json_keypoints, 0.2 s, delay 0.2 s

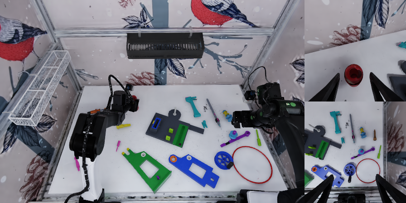R 288 -324 248, 42 -1 -91, -1 -100 0, 93. L 549 183 105, 84 -28 -46, -33 -94 -2, 65. Camera -126 71 876, 65 0 -76, -1 -100 0
{"right": {"points": [237.8, -323.4, 357.1, 288.1, -267.8, 247.7, 287.3, -380.6, 248.1]}, "left": {"points": [448.0, 216.7, 160.3, 535.2, 142.3, 104.7, 563.2, 222.8, 106.2]}}

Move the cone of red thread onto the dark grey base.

{"right": {"points": [237.9, -323.3, 357.1, 288.2, -267.8, 247.7, 287.2, -380.6, 248.2]}, "left": {"points": [458.4, 214.0, 150.8, 545.1, 141.8, 91.9, 571.7, 222.3, 93.4]}}
